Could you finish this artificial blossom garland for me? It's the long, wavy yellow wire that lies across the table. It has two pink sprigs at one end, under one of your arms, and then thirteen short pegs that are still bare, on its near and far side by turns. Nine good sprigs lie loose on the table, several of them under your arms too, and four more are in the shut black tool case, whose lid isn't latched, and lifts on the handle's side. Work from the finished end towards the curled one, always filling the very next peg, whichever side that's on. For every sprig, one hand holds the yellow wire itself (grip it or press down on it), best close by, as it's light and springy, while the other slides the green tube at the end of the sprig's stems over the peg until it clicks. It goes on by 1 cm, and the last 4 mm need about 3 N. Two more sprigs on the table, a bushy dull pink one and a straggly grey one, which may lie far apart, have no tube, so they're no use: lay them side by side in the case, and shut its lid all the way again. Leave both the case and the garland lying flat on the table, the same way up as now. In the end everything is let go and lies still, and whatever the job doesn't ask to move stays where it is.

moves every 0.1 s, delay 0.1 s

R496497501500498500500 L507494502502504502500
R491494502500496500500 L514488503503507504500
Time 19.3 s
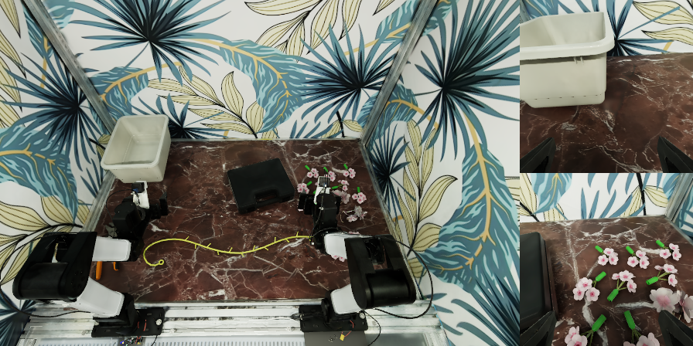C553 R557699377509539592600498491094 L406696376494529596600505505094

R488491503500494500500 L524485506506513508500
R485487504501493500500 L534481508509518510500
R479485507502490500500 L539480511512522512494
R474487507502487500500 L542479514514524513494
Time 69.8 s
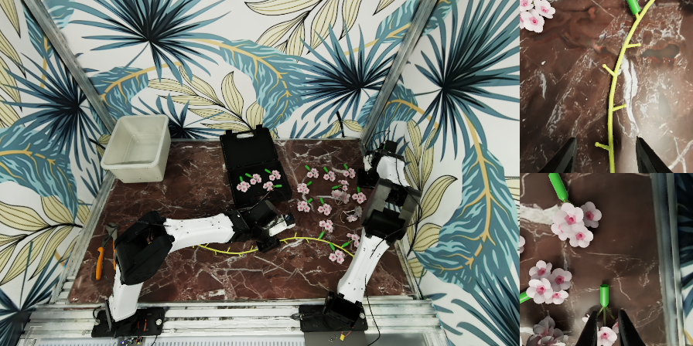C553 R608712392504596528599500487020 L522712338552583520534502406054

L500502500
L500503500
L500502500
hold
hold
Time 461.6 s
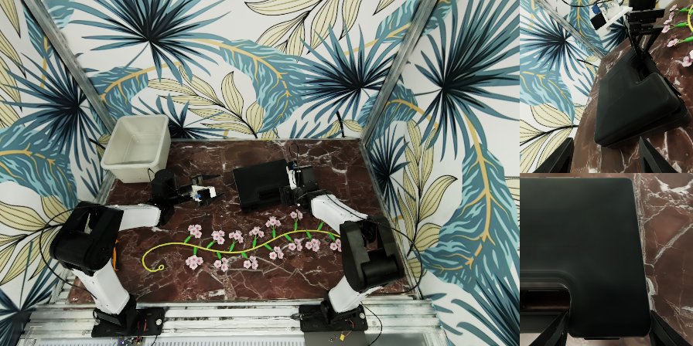C553 R534705380483576563596500527071 L473683375589516543521570432060

R490498509519495505500 L500506500
R489497510518495505500 L500505500
R489496510517495505500 L500504500
R490495510516495505500
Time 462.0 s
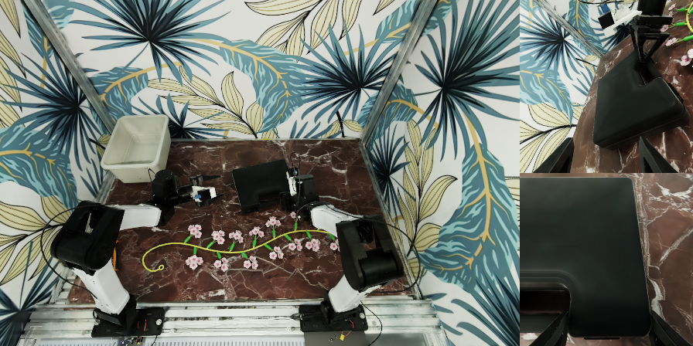C553 R533709380480568570596499528071 L473684375589516543521570431060

R491496508514496504500
R492496507511496503500
R493498505509497503500
R494501503507497502500
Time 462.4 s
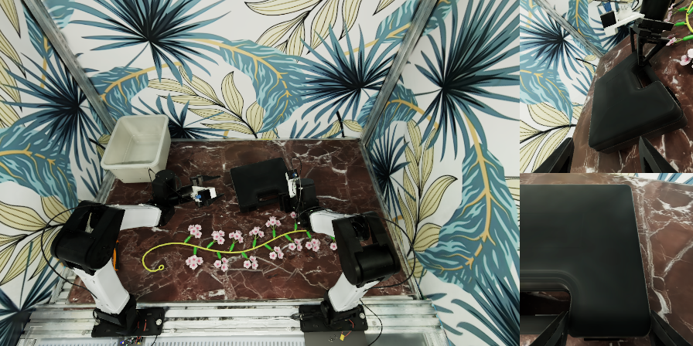C553 R532709382477562575595499530071 L473684375589516543521570431060

R495503501506497502500
R496503499504498501500
R497503498502498501500
R497503497
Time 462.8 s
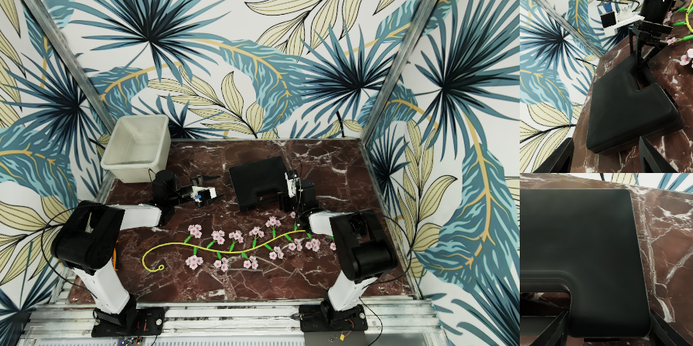C553 R531709383475559577595499531071 L473684375589517543521570431060

R497503497
R497503497
R497503497
R497503497
R498503497
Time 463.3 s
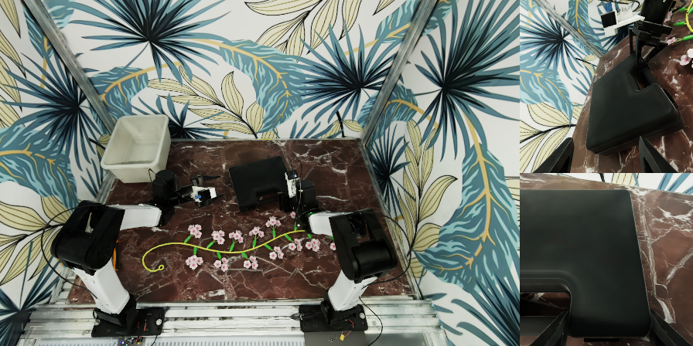C553 R531709383475558578595499531071 L473684375589517543521570431060

R498503497
R498503497
R498503497
R498503497
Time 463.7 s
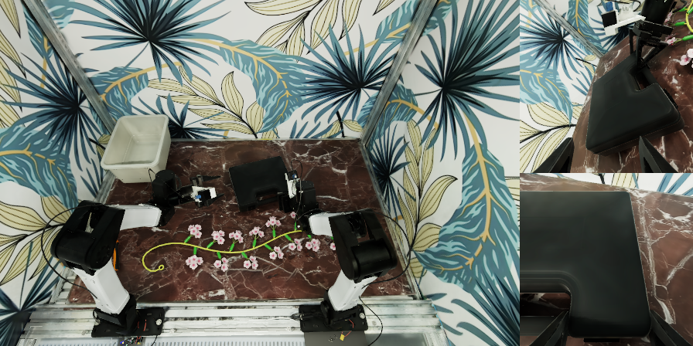C553 R531709383475557578595499531071 L473684375589517543521570431060

R498503497
R498503497
R499503497
R499503497
R499503497
R499503497
R499503497
R499503497
R500503497
R500503498
R500503498
R500503498
R500503498
R500501498499500500522
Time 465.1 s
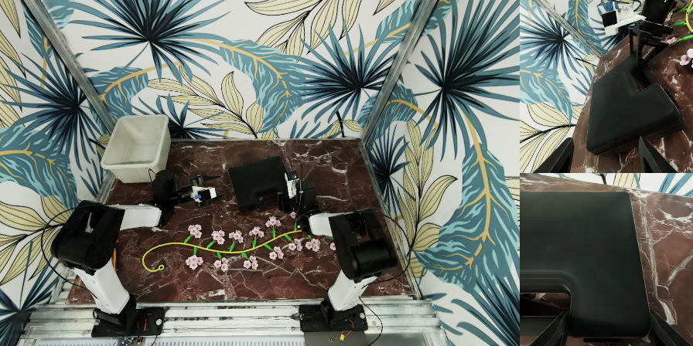C553 R531709383474557578595499532071 L473685375589517543521570431060

R500500498499500500522
R501496501501501500514
R505496503
R507485501501503498500
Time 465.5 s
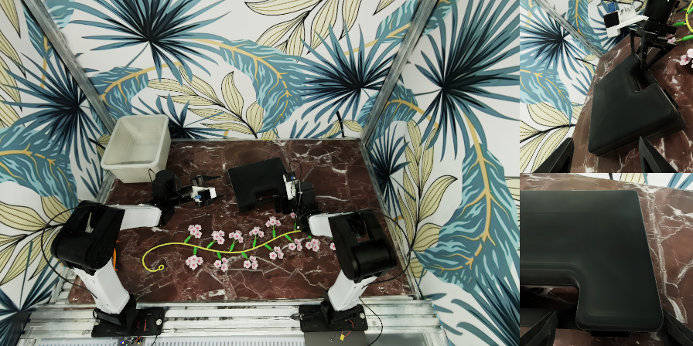C553 R529711381471558576594501535092 L473685375589517543521569431060

R509474498501503498500
R511459494502504498500
R512443495505504499500
R513432497508504500500
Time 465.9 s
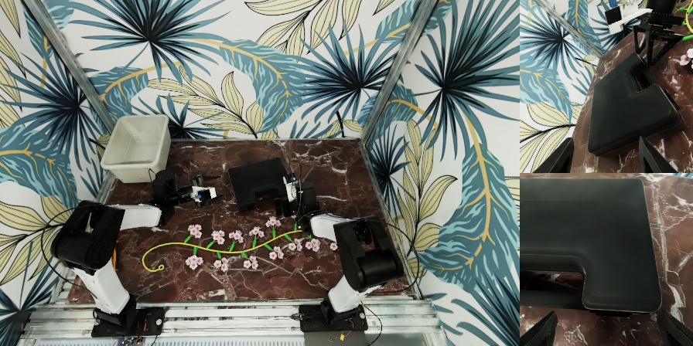C553 R530707375471564571593502536092 L473685375589517543521569431060

R513429499509505500500
R512444506509505499500
R511459511509506499500
R510471514509506499500
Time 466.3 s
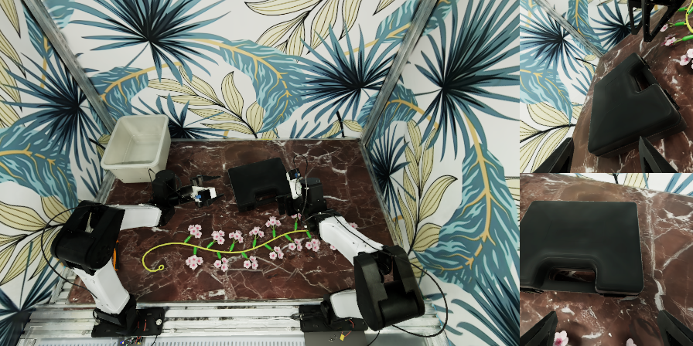C553 R530696371470564571593503537092 L473685375589517543521569431060

R510473517510506499500
R509469520512506500500
R509468521512506500500
R508468520512505500500
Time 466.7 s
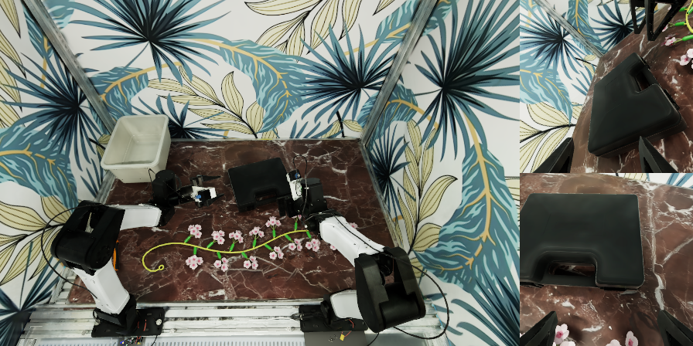C553 R531696370471565570593502536092 L473685375589517543521569431060

R507472518511504501500
R504480511508503501500
R504490506505502501500
R502497503
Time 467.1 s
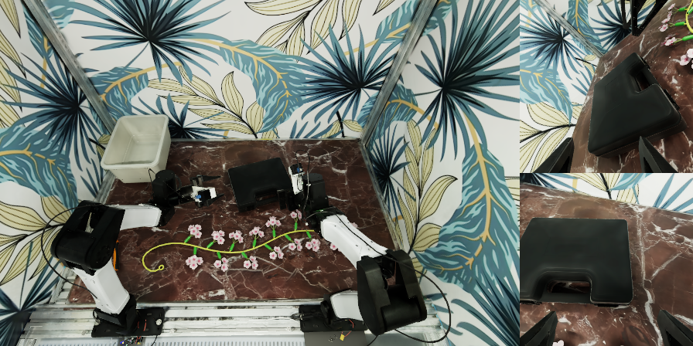C553 R532689375473558577594500534092 L473685375589517543521569431060

hold
hold
R500503498
R500503498
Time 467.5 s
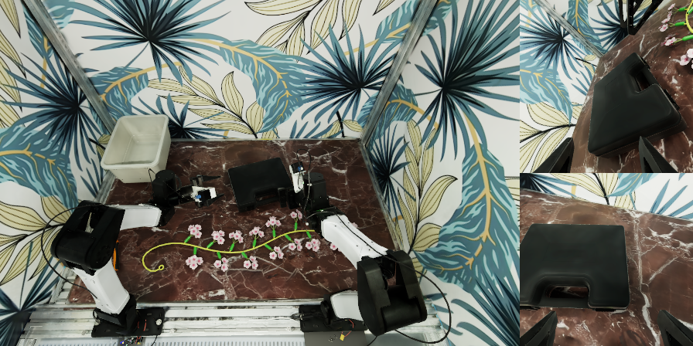C553 R532689375473557578594500533092 L473685375589517543521569431060

R500503498
R500503498
R500503498
R500503498
R500503498
R500503498
R500503498
R500503498
R500503498
R500503498
R500502499
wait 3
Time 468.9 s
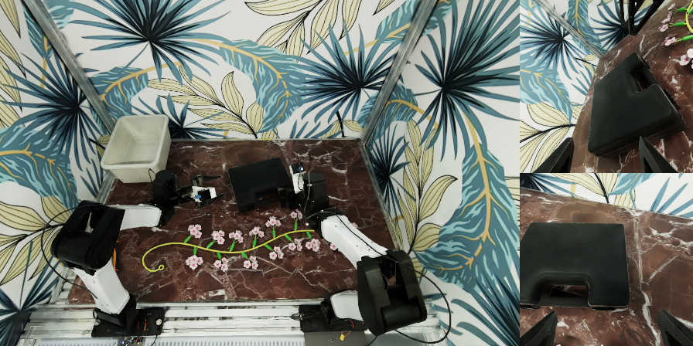C553 R532689375473557578594500533092 L473685375589517543521569431060

hold
hold
hold
hold
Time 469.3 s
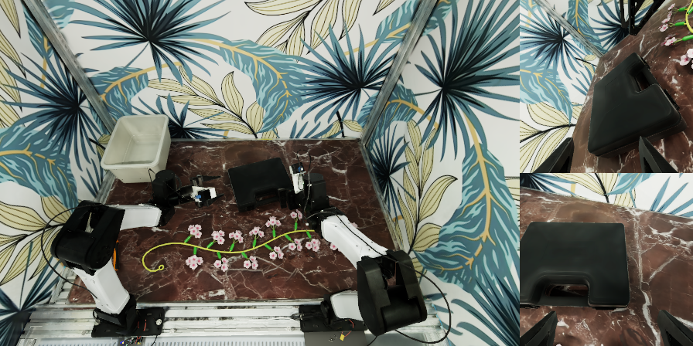C553 R532689375473557577594500533092 L473685375589517543521569431060

hold
hold
hold
hold
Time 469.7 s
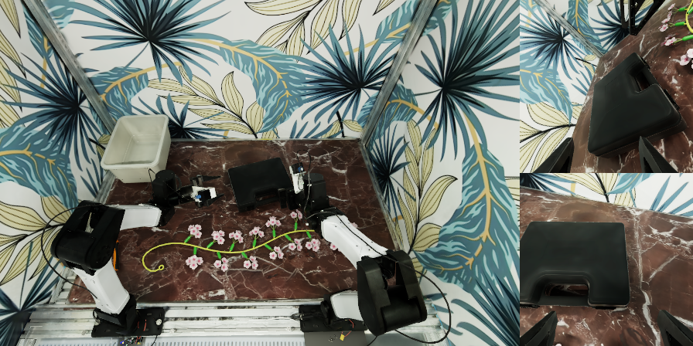C553 R532689375473557577594500533092 L473685375589517543521569431060

hold
hold
hold
hold
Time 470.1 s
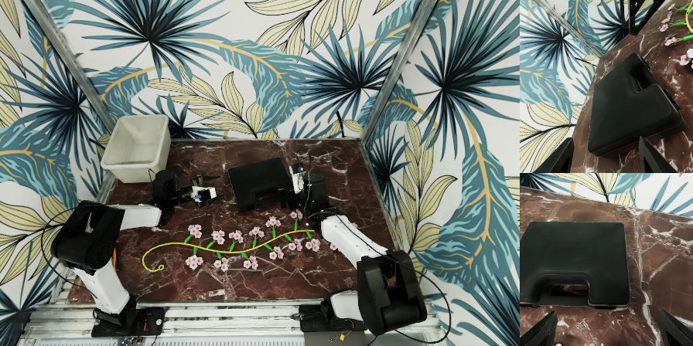C553 R532689375473557577594500533092 L473685375589517543521569431060

done
